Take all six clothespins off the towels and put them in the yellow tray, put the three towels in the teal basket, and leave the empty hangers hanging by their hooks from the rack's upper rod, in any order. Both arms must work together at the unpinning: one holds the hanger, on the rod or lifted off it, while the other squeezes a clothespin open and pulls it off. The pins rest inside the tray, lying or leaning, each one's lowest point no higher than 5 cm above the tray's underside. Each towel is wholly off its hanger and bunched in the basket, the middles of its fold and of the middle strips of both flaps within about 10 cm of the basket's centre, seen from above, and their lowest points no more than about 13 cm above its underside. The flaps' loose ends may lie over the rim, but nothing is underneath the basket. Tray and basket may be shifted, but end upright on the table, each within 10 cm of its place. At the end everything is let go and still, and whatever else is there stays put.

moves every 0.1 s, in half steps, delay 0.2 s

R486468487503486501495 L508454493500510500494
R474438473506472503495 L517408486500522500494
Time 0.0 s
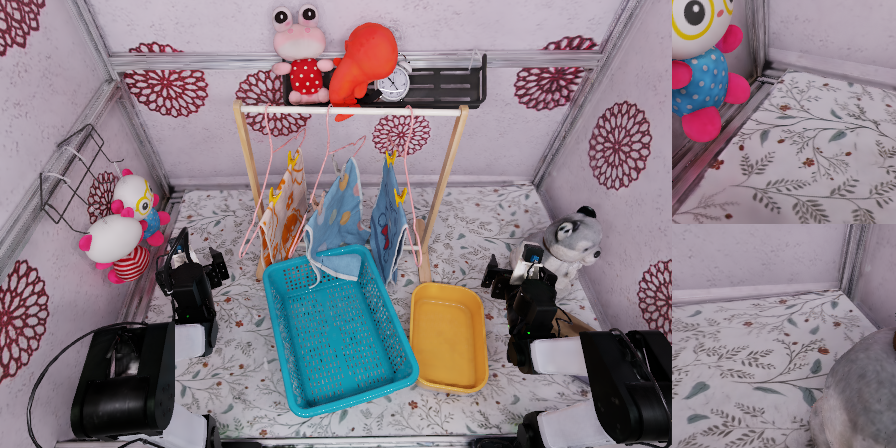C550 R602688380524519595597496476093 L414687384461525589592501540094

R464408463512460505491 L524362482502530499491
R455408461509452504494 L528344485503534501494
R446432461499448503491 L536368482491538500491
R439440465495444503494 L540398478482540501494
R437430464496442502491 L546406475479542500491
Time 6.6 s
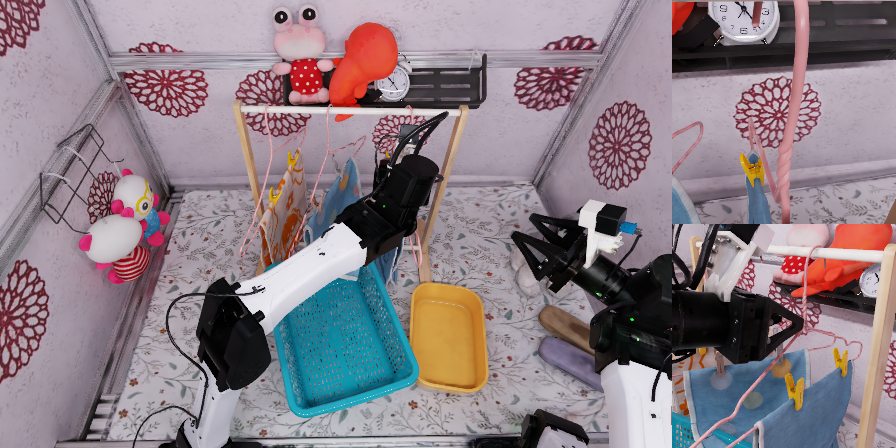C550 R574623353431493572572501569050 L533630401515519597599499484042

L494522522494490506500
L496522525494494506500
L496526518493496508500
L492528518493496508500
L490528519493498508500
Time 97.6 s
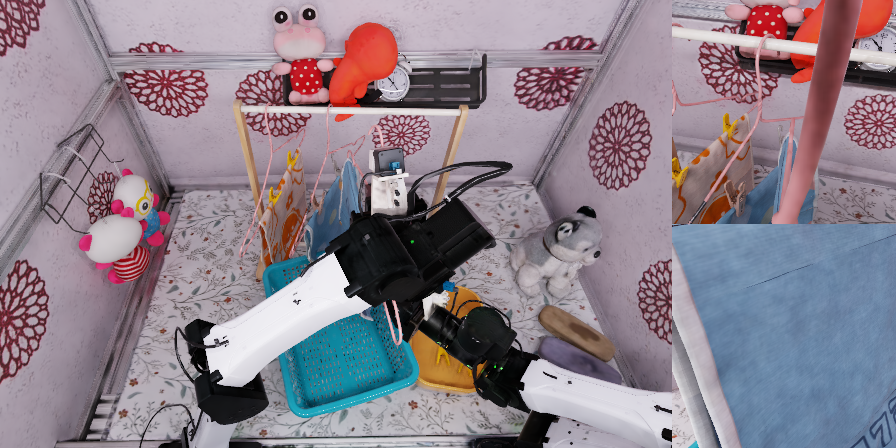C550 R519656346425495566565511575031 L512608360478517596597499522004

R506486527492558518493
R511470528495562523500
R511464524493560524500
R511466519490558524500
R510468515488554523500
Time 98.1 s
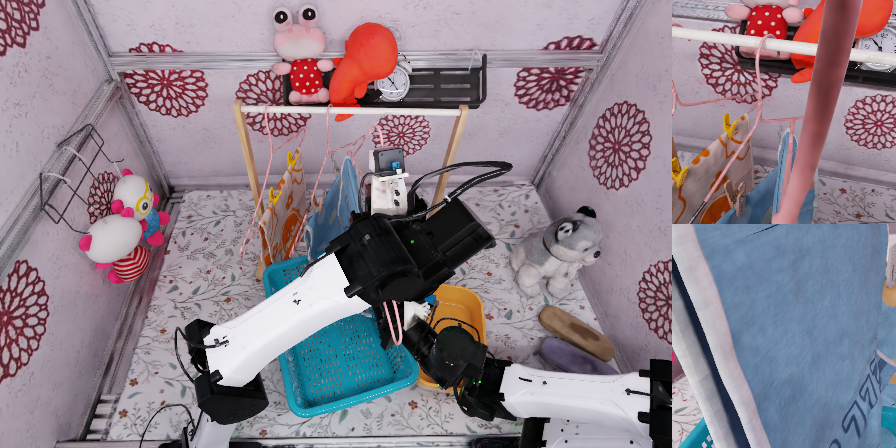C550 R515660346443498582581518556021 L512608360478517596597499522004

R508480510484552520500
R506492506482550517495
R505500504480550513495
R510504506486540508481
R512506505492528502483
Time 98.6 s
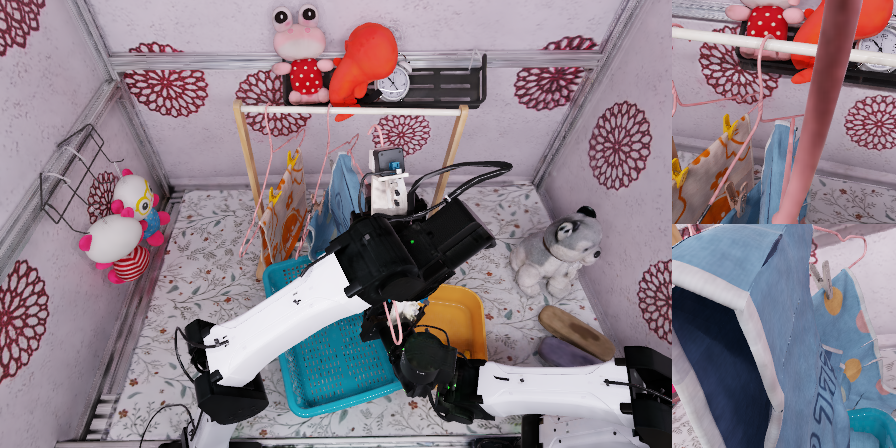C550 R514655347467499595589533531018 L512608360478517596597500522004

R508506502496518497500 L513500499503500489497
R500506500496510493500 L515500498504500486497
R495508498497506490500 L515500498502502487497
R493512499496504489500 L516504500503502489497
R493514499498504488500 L519508501501502490497
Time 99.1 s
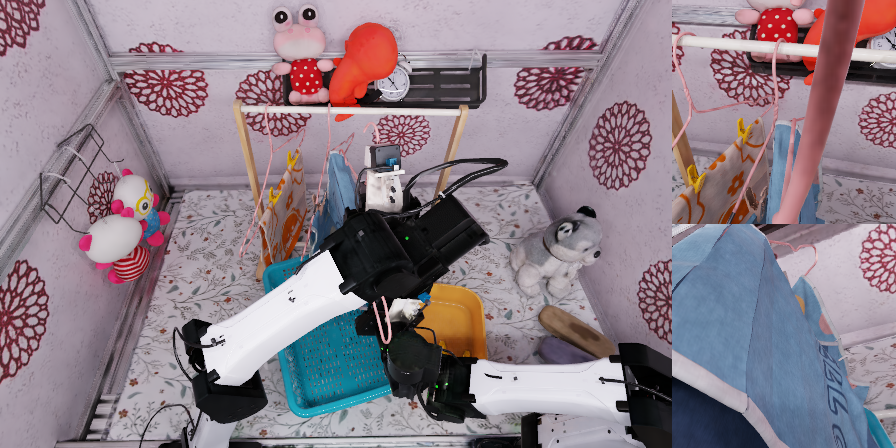C550 R517654348480501598590540518000 L509607361476517596597504524004

R493512499497502490500 L519506501502502487497
R496510502498502492500 L522504502505502484497
R499506503499500494500 L524502503505502481497
R499506503 L524504503505502479497
R498504501 L526500502505502477497
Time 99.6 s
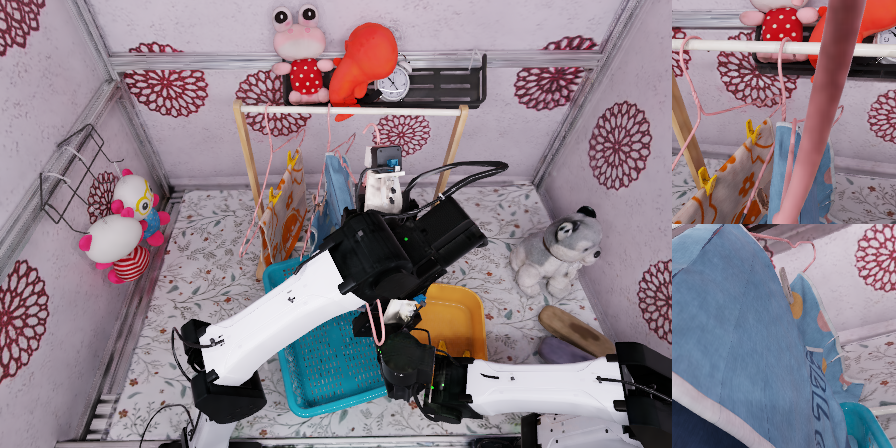C550 R516654347482503598591538516000 L508608360475517595597510524005

R498504501 L527502503505502477497
L527502503505502477497
R497504499 L529504502504502477497
R497504499 L529504502504502477497
R498504501 L529506502504502477497
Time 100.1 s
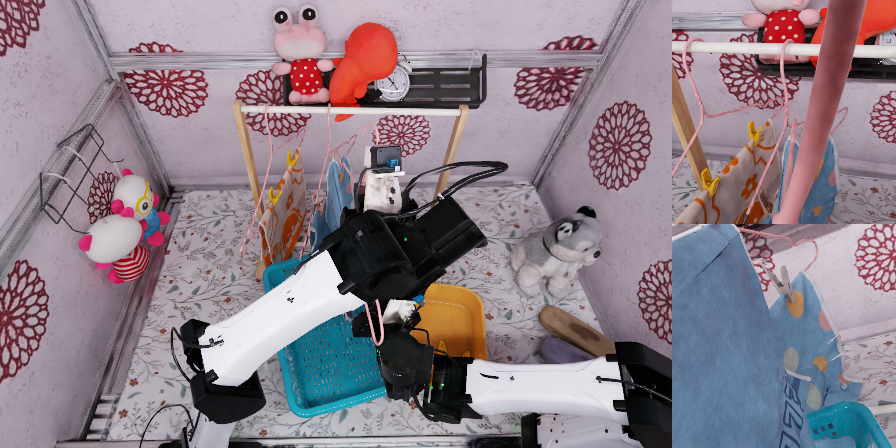C550 R516654347482503598591537516000 L507607360474516595597510524005

R498504501 L529510502504504477497
L529510502504504477497
L530510504504504477497
L531506503504504475497
L533506502503506473497
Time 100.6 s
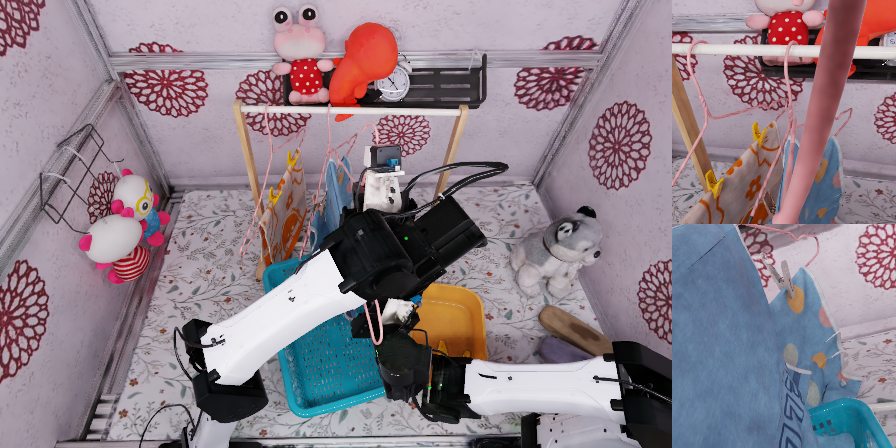C550 R515655347481504598592536516000 L507607360473516595596511525005

R504498500 L533506502503506473497
R504498500 L533506502503504473497
R504498500 L533506502503504473497
R504498500 L533506502503504473497
L533510502503506476497
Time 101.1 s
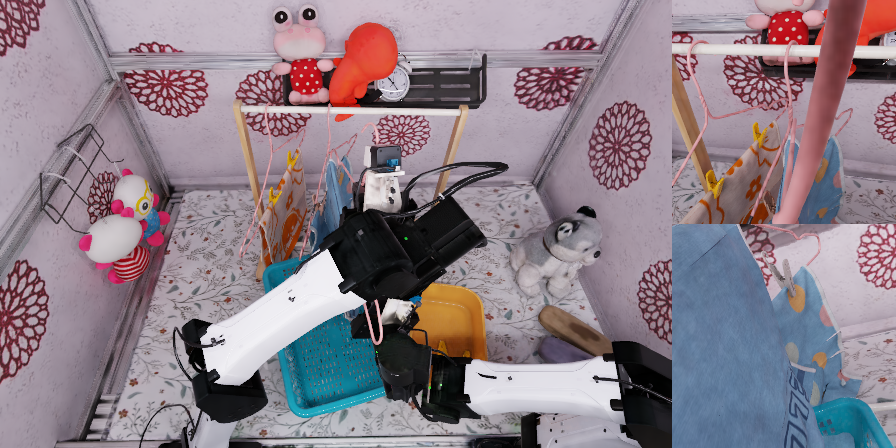C550 R515655347481504598592536517000 L507607360473516595596511525005

L533512502502506478497
L533512502502506478497
R502494499 L530506501503506476497
R500492500 L530504501503506476497
R500492500 L530504501503504476497
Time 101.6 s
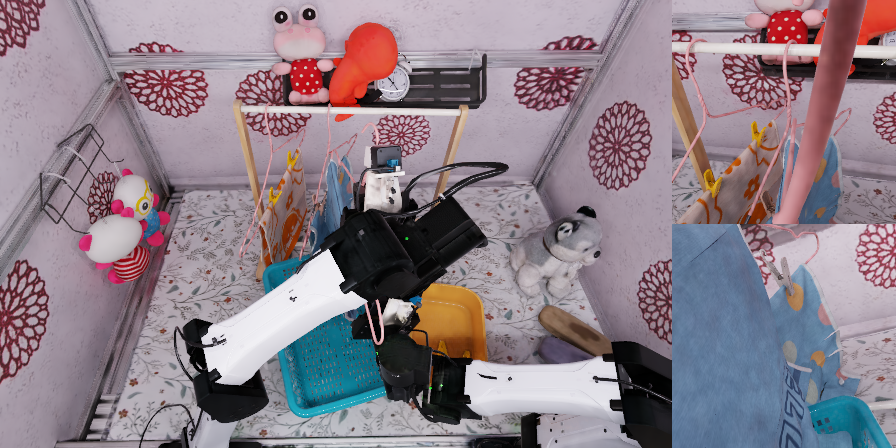C550 R515656347481504598592535517000 L507608361473516595596511525005

R505492493507486501514 L530504501503504476497
R511494487512472498506 L530504501503504476497
R514496481518460495500 L528512501501506486497
R511484478522452499500 L510512501
R503468469525446504505 L488502502495500512497
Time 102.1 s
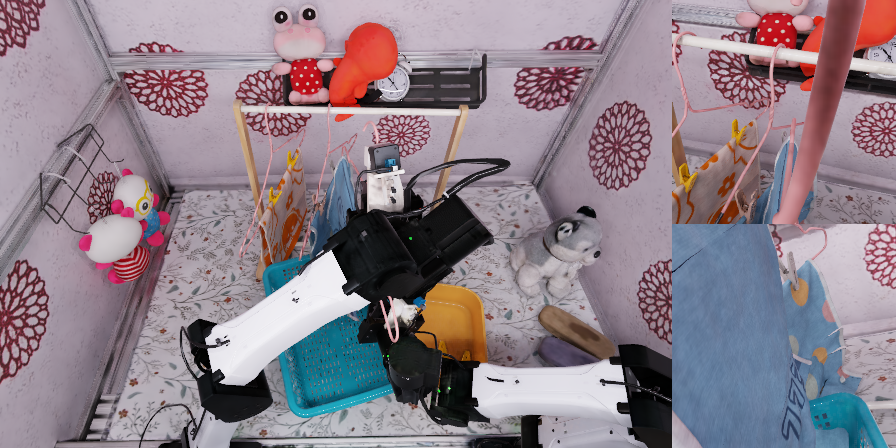C550 R517658346475504597593530523005 L511607360477516596597496524005

R500458459527442508505 L470482499498498513497
R497450437524454510508 L467478498500496512497
R494448419518468508506 L475496500498496517497
R494448410511484508510 L479500503498496517497
R500460409505498504507 L482498501500496512497
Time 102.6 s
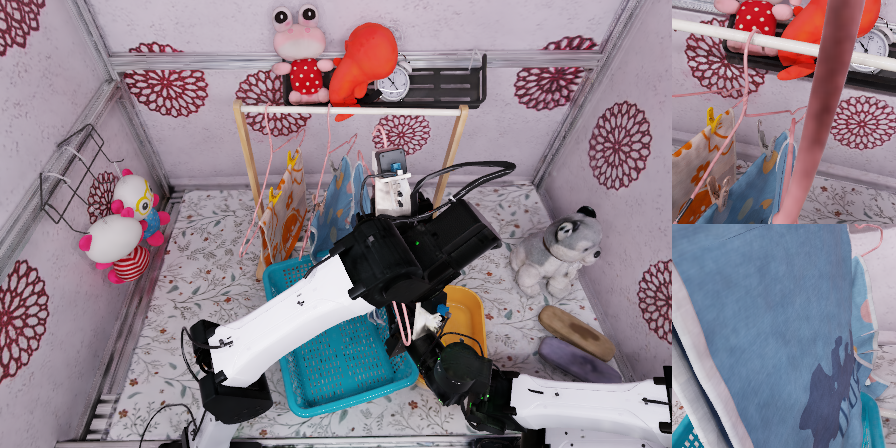C550 R521659341451498587585521548009 L514608360481518596598493521004

R511478446501508502500 L488496500501496506497
R513476458501516502507 L490494499
R512468464500516504507 L495492498
R505460456499514507500 L497492499
R507468471499512510500 L500494500
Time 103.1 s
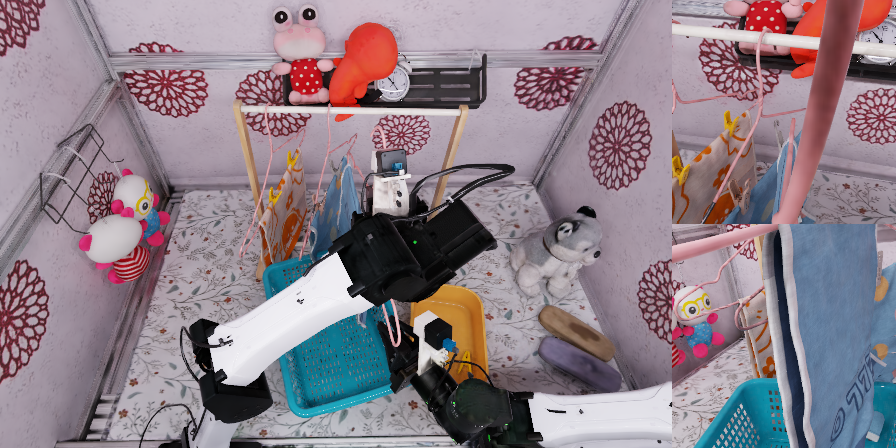C550 R519655326445497584582517554021 L512609360478518596598501522004

R507474480498512508507
R505478481498512508507
R500474475499508510500 L503504501
R499474478499506510500 L504504503
R501476481497506511500 L505504502
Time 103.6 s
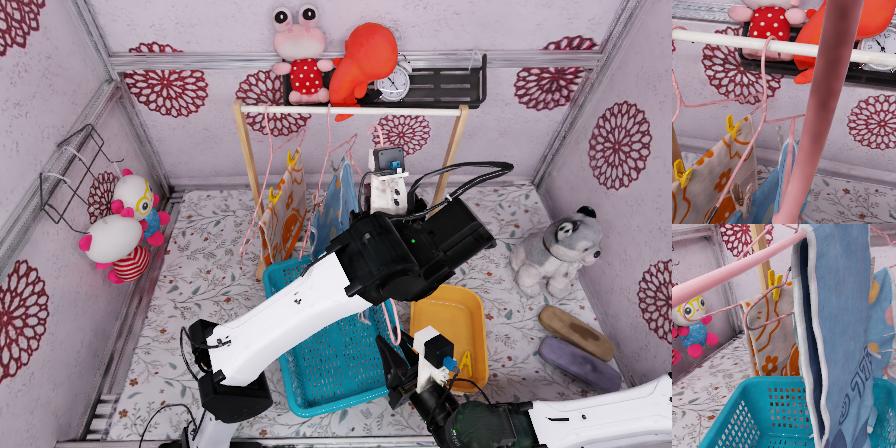C550 R519653320449498586585515550029 L511608360478517596597500523004

R501474481498506513500 L505504502
R497474479498504513500 L503504501
R498478480498504513500 L503504501
R499476487496504514500 L505504502
R501474490497502515500 L503504501
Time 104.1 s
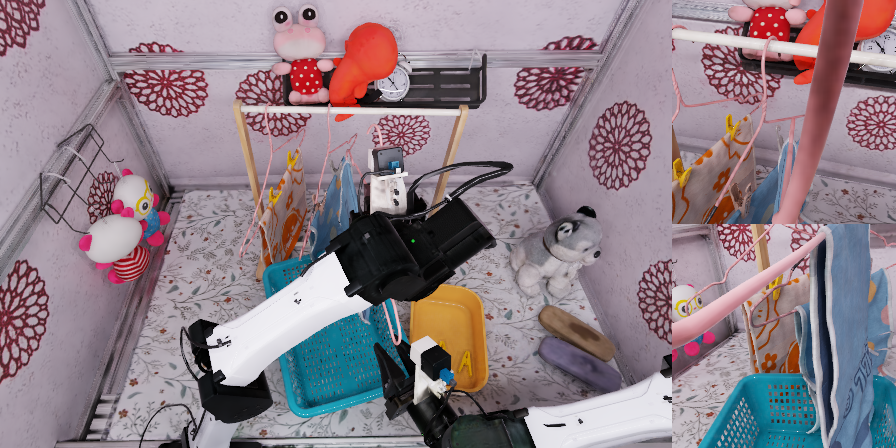C550 R518652317451498587587513548029 L511608360478517596597499523004

R503476494497502515500 L503504501
R501480493497500515500 L503504501
R501480493497500515500 L503504501
R501480493497498515500 L503504501
R499482494496500514500 L503504501
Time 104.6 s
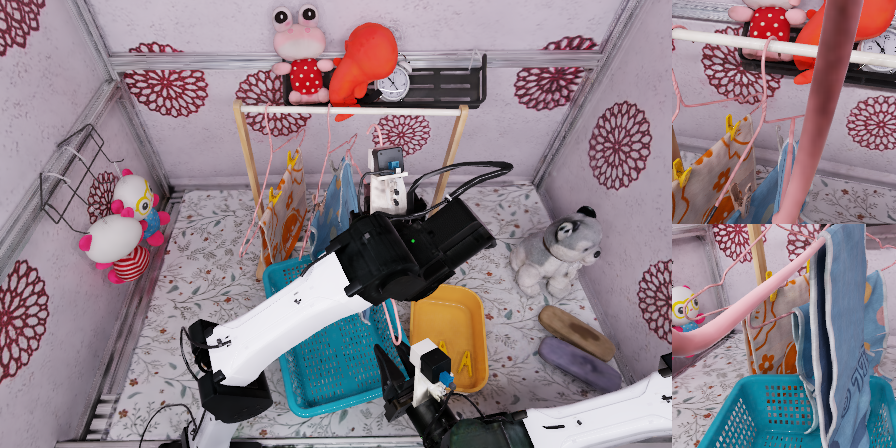C550 R518651316453498588587513547029 L511608360478517596597499523004

R501486497497500511500 L503502501
R501488497498500508500
R500496500
hold
hold
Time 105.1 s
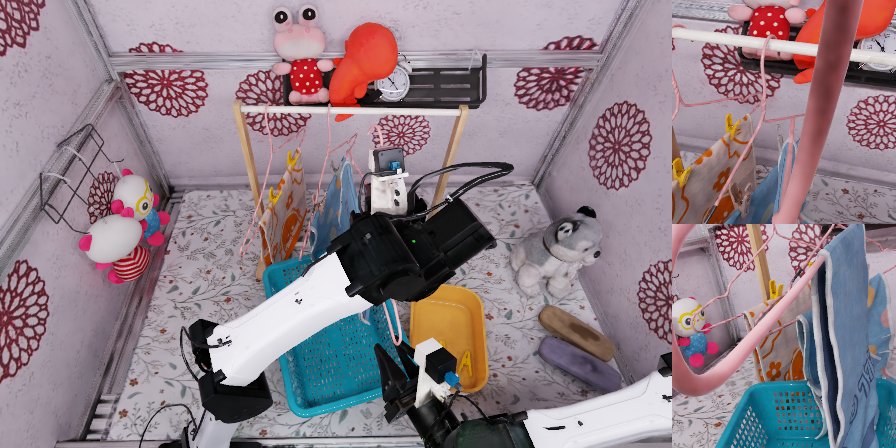C550 R518649315453496588586518547029 L512608360478517596597499523004

hold
hold
R509502529503498496506
R518504557504498495506
R517506552503498494500
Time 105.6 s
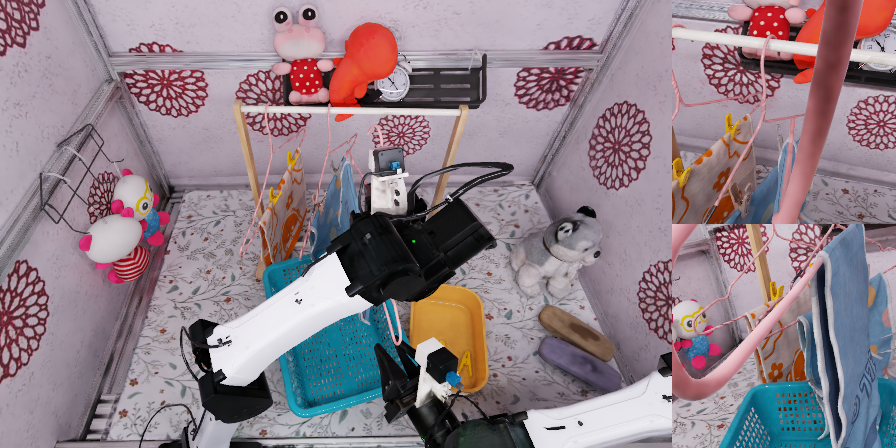C550 R518649315453496588586520547031 L512608360478517596597499523004

R512516555507494487500
R500526555507488480500
R498530547507488480500
R489526543509486479505
R477524533511484478505
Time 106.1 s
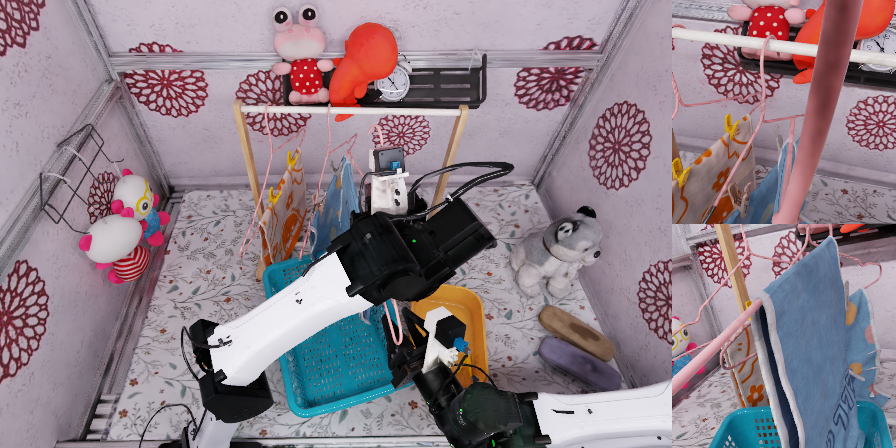C550 R523647328456494590587521544035 L512608360478517596597499523004

R477524538511486478500
R480522525508488482500
R482518517507488484500
R484514516507490487500
R487512521507492487500
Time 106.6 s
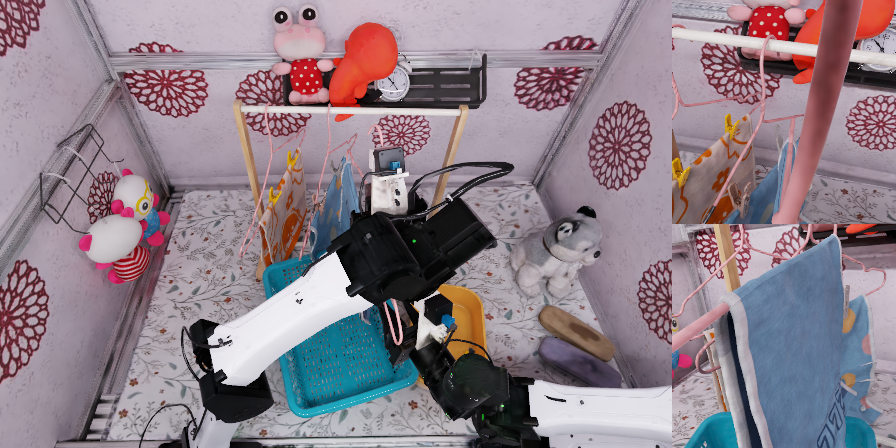C550 R521649336452494588587512548039 L512608360478517596597499523004

R488512520508492489500
R488506516507492492500
R488504516508494493500
R490504515507494492500
R492502514508496493500
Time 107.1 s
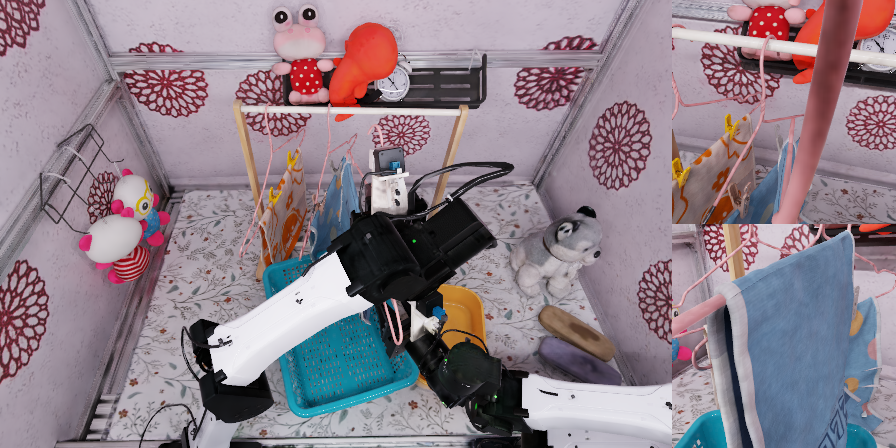C550 R519650340449495586586507551039 L512608360478517596597499523004

R493498508506496494500
R495498503505496497500
R496496502
R499496503
R499498503
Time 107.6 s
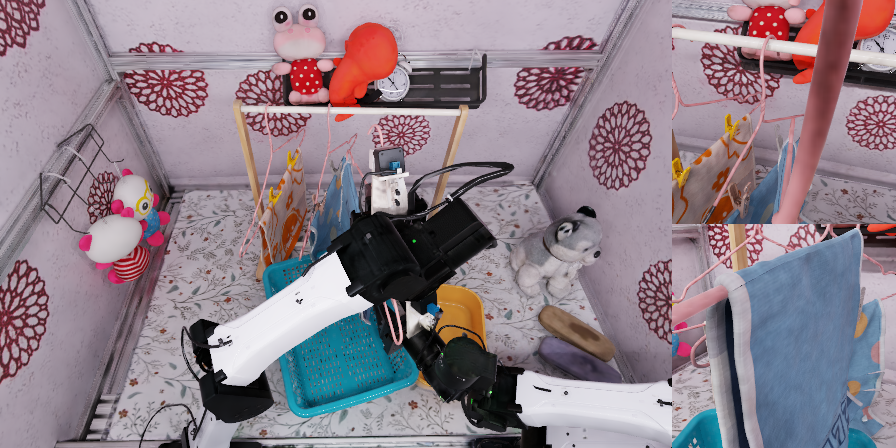C550 R518651341448495585585504552039 L512608360478517596597499523004

hold
hold
hold
hold
R501504502
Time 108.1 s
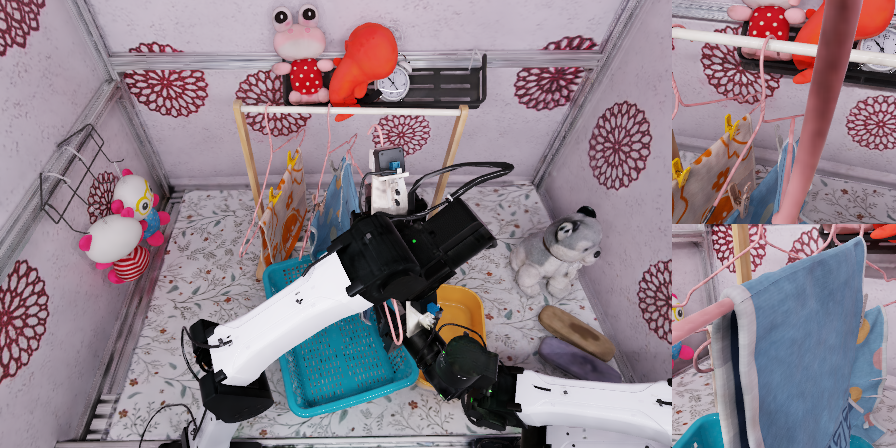C550 R518650342447494585585503553039 L512608360478517596597499523004

R501504502
R501504502
R500504500
hold
R500506509
R498506517
R497512520
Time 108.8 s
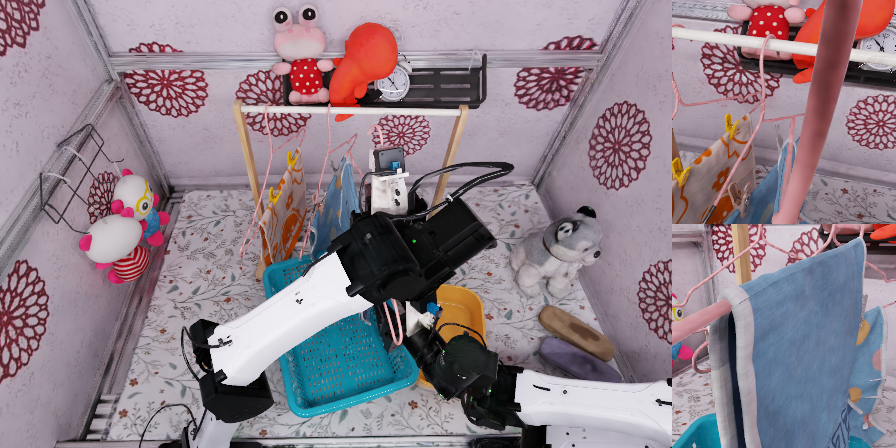C550 R518650342447494585585502553039 L512608360478517596597499523004

R496516514
R495516507
R497520506
R500514504
R500512504
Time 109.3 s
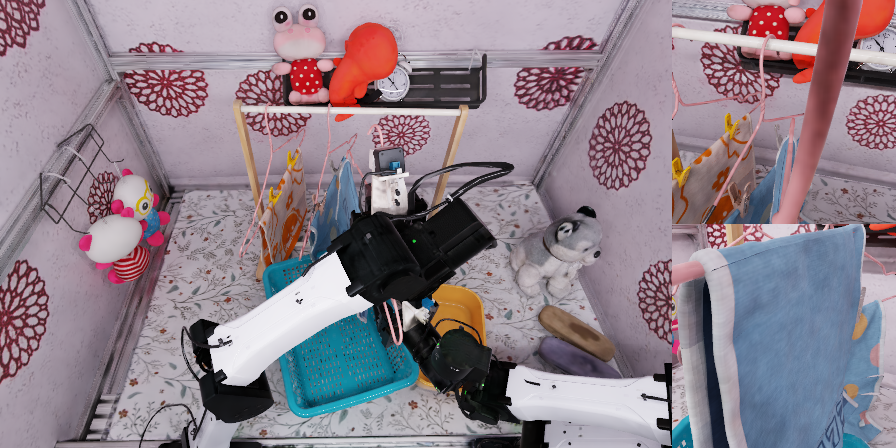C550 R517654345447495585585501553039 L512608360478517596597499523004

R500508504
R498512505
R499514507
R499516507
R500516509
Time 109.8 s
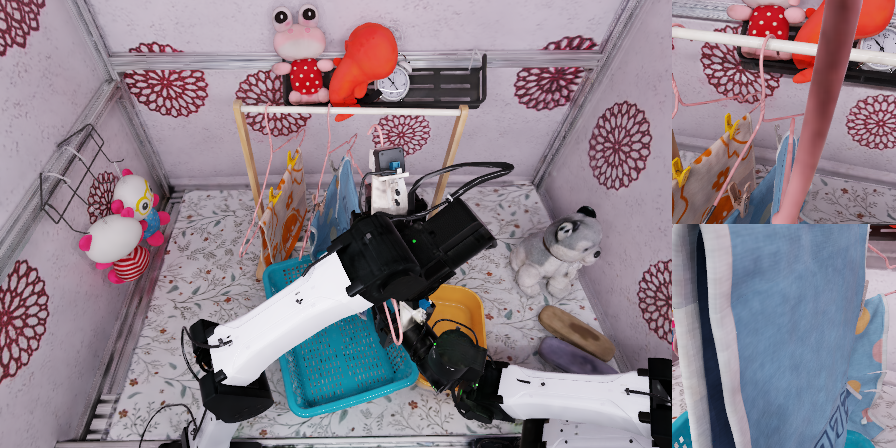C550 R517656346447494585585501553039 L512608360478517596597499523004

R501512506
R502506504
hold
hold
hold
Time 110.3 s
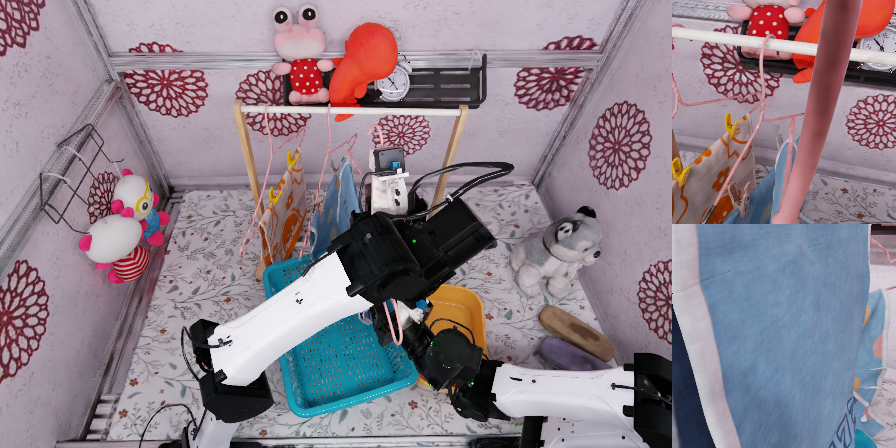C550 R516659348447495585585501553039 L512608360478517596597499523004

hold
hold
hold
hold
hold
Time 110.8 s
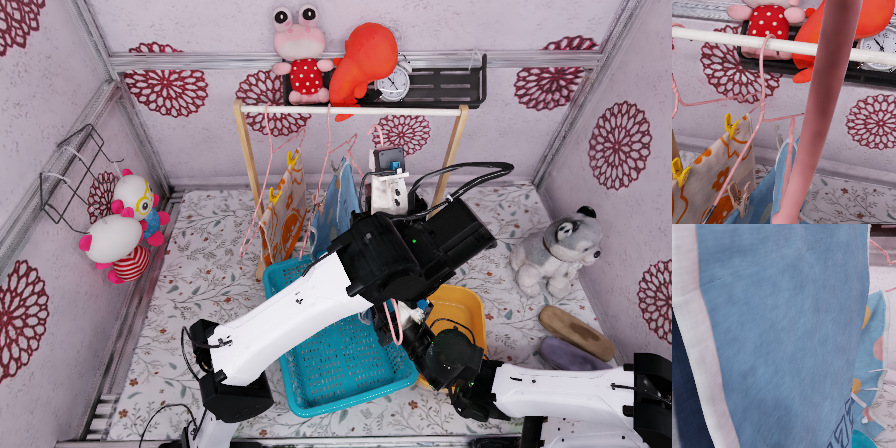C550 R516658348447494585585502553039 L512608360478517596597499523004

hold
R498500505497512511491
R495498512494524517491
R495496512494524517494
R495478507495528528491
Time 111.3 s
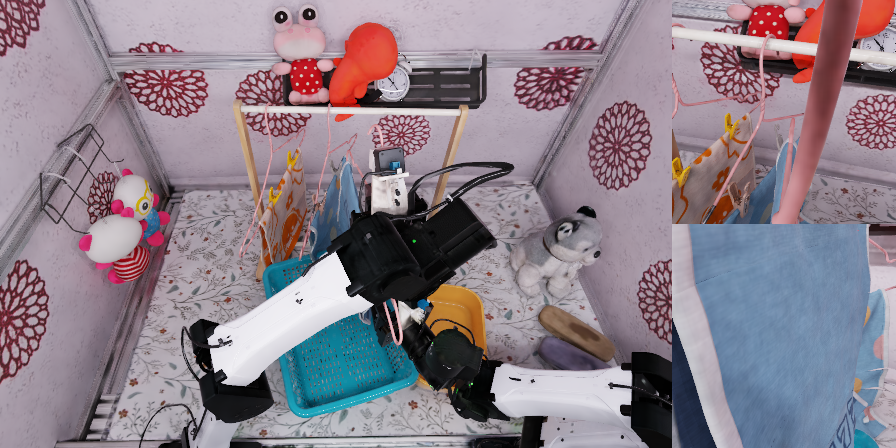C550 R517659348449494586586504552034 L512608360478517596597499523004

R498462505497530540492
R495464503497534548489
R496466502494536551493
R503470501494528540480
R510472501498518529483
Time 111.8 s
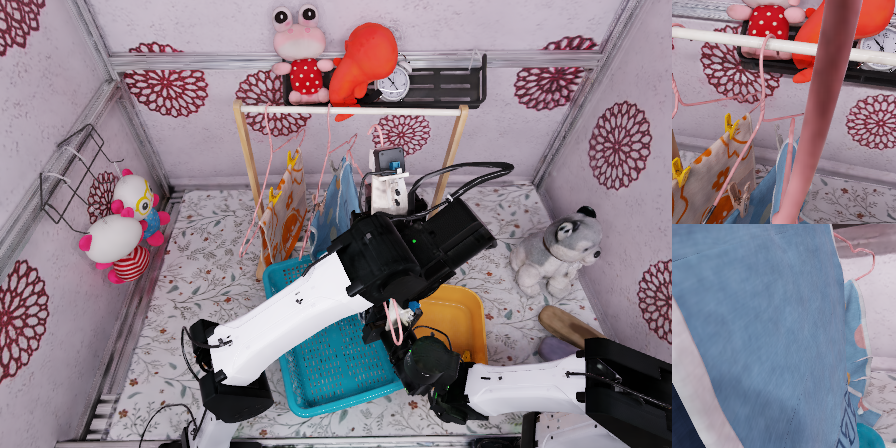C550 R514660349463492593591518538018 L512608360478517596597499523004

R506478499500508516492
R495490496
R495492496
R495494496
R494494497
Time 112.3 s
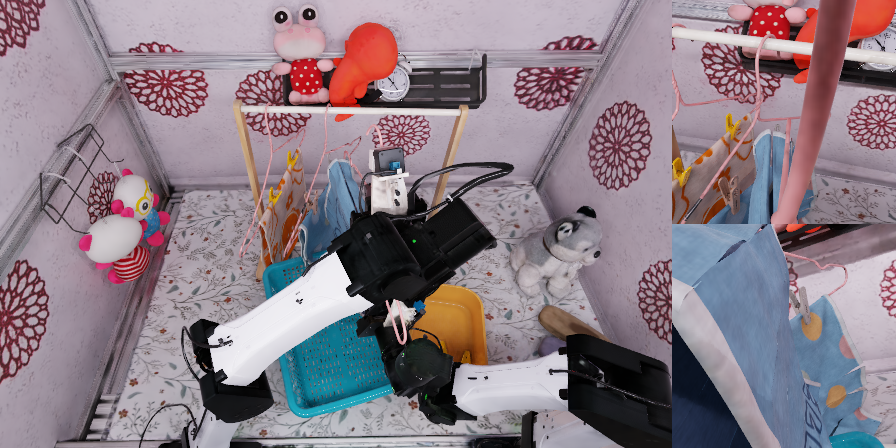C550 R516657350475488596591532528005 L512608360477517596597499523005

R494492497
R495494498
hold
hold
hold
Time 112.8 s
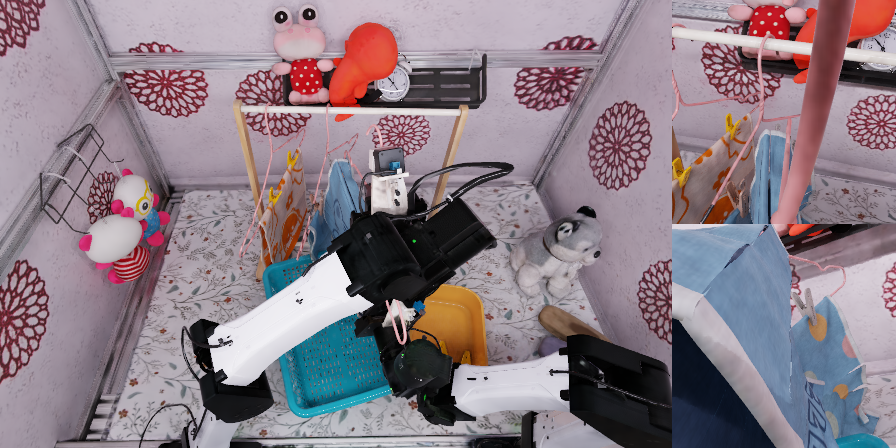C550 R515656350475488596590533528005 L512608360477517596597499523005

hold
hold
hold
hold
hold
hold
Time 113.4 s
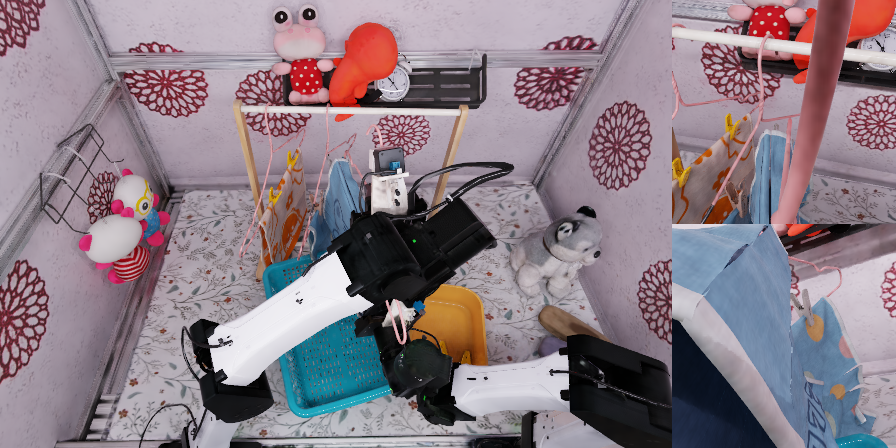C550 R515656350475488596590533528005 L512608360477517596597499523005

hold
hold
hold
hold
hold
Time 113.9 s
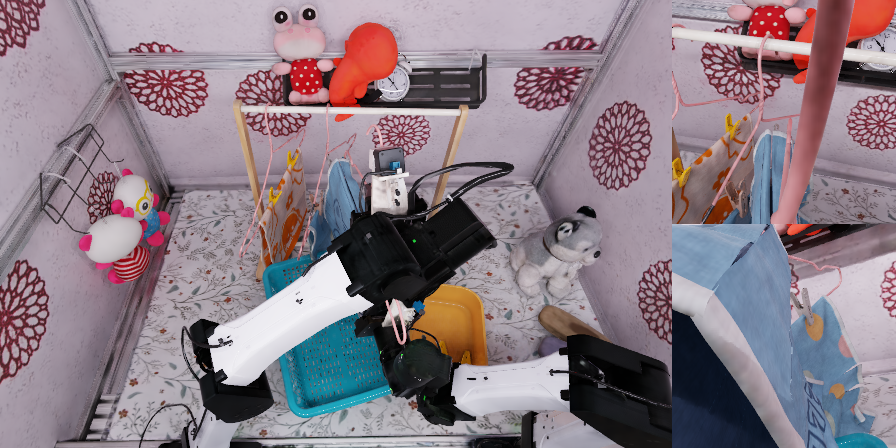C550 R515656350475488596590533527005 L512608360477517596597499523005

hold
hold
hold
hold
hold
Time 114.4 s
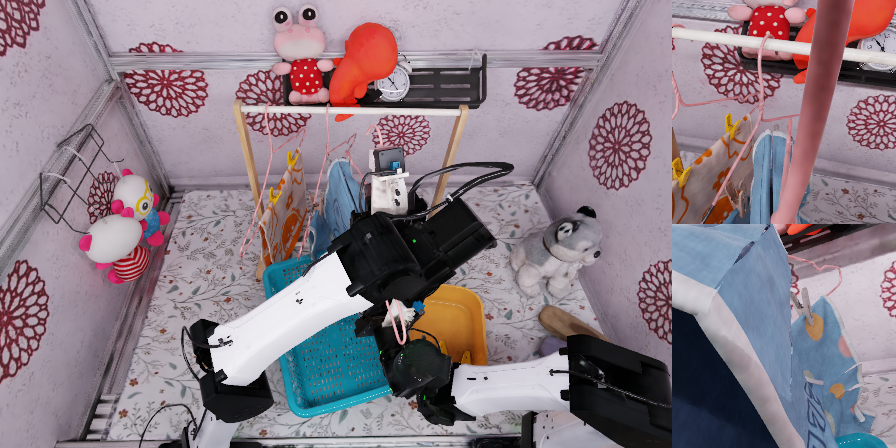C550 R515656350475488596590533527005 L512608360477517596597499523005

hold
hold
hold
hold
hold
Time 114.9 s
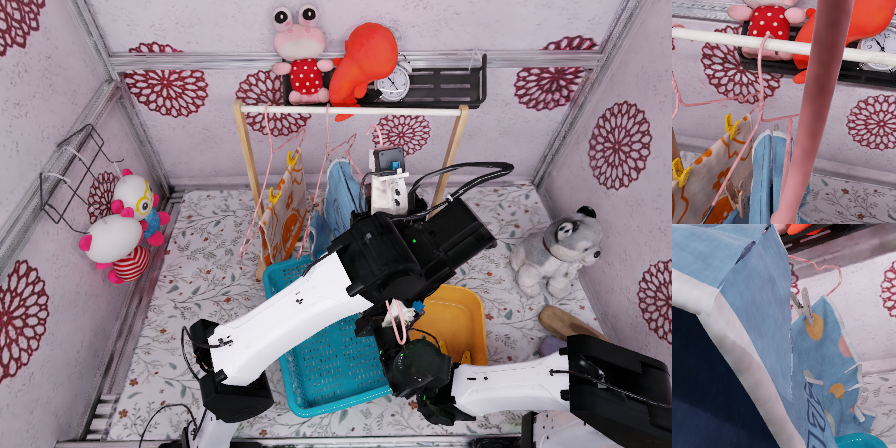C550 R515656350475488596590533527005 L512608360477517596597499523005

hold
hold
hold
hold
hold
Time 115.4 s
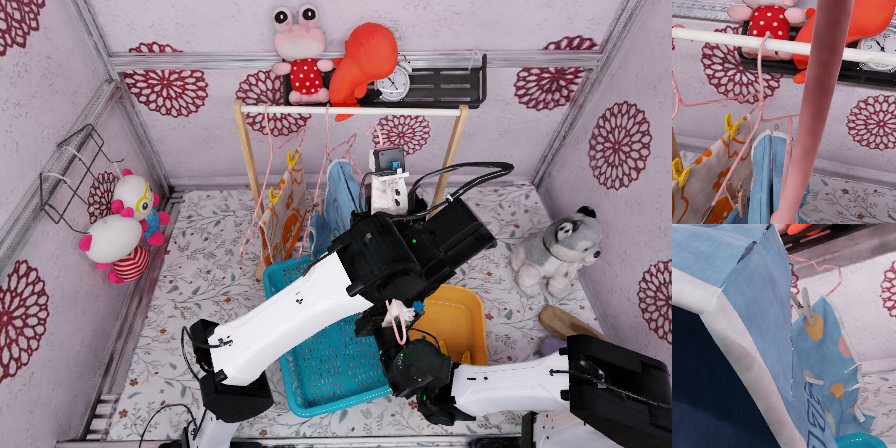C550 R515656350475488596590533527005 L512608360477517596597499523005

hold
hold
R500502484495500491496 L495482487504506500497
R500506468490500482496 L488466475507510501497
R502506453486500475496 L475444463513514499497
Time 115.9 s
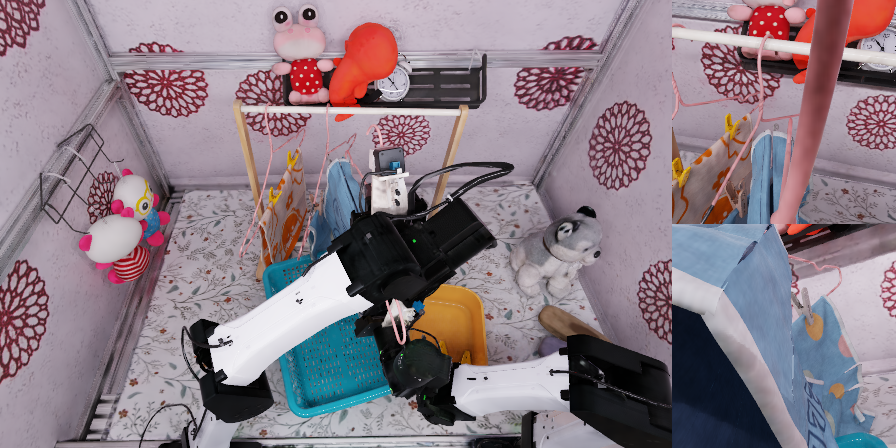C550 R515656350475488596591532527005 L512608360478517596597500523004

R503504448484498475496 L466418455518516492497
R500514447483498468496 L455408456521512488497
R507526450481502465496 L450408464524506489497
R503548448479500454496 L442412470526498490497
R513548454479504454496 L433422473525494495497
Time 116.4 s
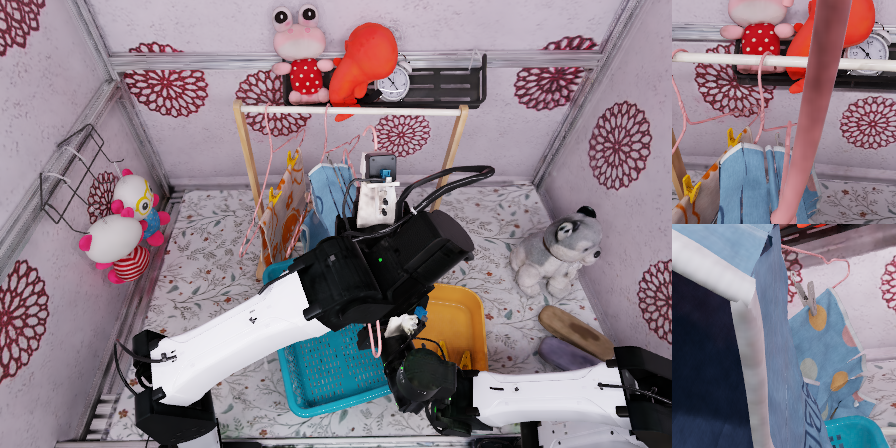C550 R514652341472496596592527528005 L508602354486512598599504513005

R520542454481508458496 L427422476526490493497
R525546454480508456496 L420414476527488487497
R528554459481510458496 L417418475525488488497
R532564466484510459495 L417418475525488491497
R531590481487510459495 L417420475525490491497
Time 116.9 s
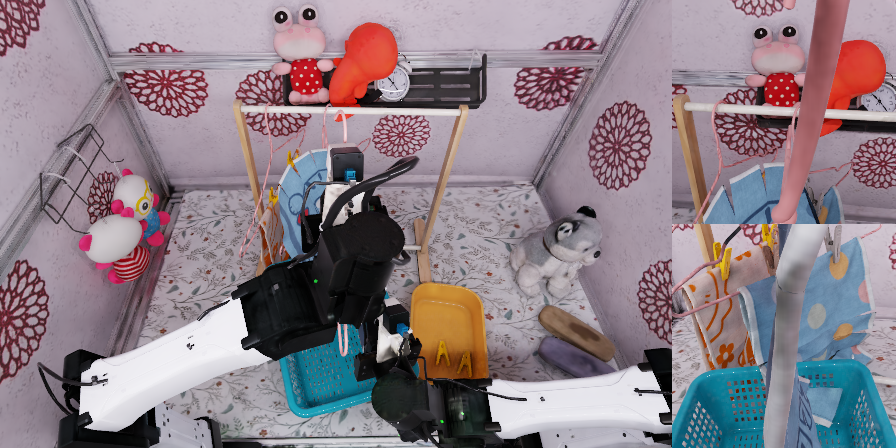C550 R512656330469515594595511530005 L497592350486499599599504514004

R530604492489510463495 L417422475523492492497
R524616498487508468495 L434434479519496489497
R520612498487506473495 L451448486516498491497
R522582502492506482496 L467464491511500491497
R520576503491506484496 L484476495510504497497
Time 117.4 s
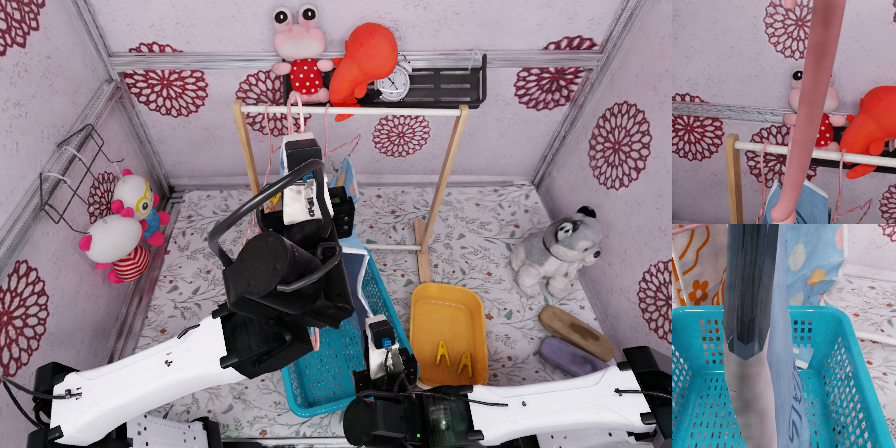C550 R513668327476527593597498526005 L485583346479489597598501521004

R522584502491504480496 L483472498511504494497
R522596502489504476496 L483472498511504494497
R527588499490502474496 L483470498511504491497
R531592499486500471496 L483468498511506491497
R533596498485500469496 L485470497510506490497
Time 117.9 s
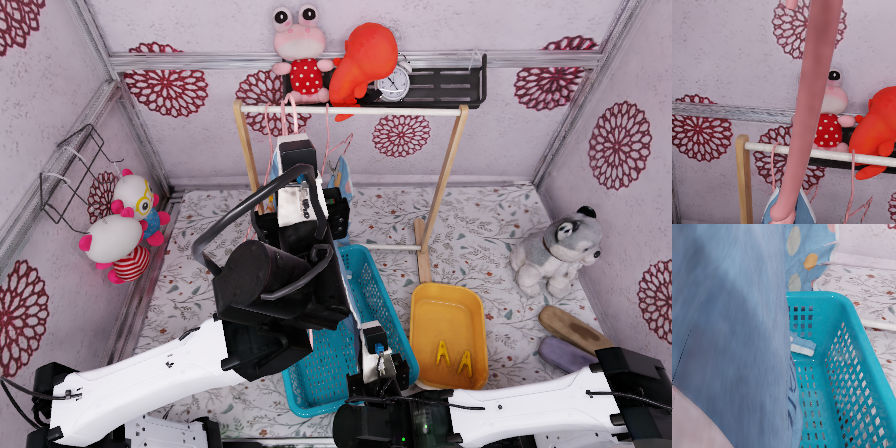C550 R511673327478527594597500523005 L485583346478489597597503523004

R535602497485500465496 L487472498510506492497
R537606498484500463496 L487472498510506492497
R539608497483498461496 L487472498510506492497
R541612496482498460496 L487472498510506492497
R543614495481498458496 L487472498510506492497
